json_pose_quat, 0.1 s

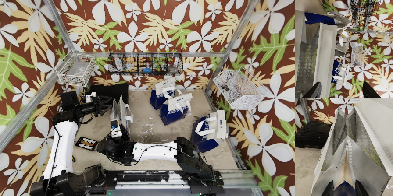R 232 195 216, 95 18 -25, 19 -98 2, 31. L 311 234 342, 57 -78 -28, 18 -22 96, 57. Camera -97 26 839, 66 0 -75, -1 -100 -1
{"right": {"position": [0.232, 0.195, 0.216], "rotation": [0.050, -0.786, -0.080, -0.610], "gripper": 0.031}, "left": {"position": [0.311, 0.234, 0.342], "rotation": [0.572, 0.758, 0.254, 0.182], "gripper": 0.057}}

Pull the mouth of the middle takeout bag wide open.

{"right": {"position": [0.219, 0.192, 0.212], "rotation": [0.047, -0.787, -0.082, -0.610]}, "left": {"position": [0.304, 0.240, 0.343], "rotation": [0.493, 0.803, 0.245, 0.230], "gripper": 0.056}}
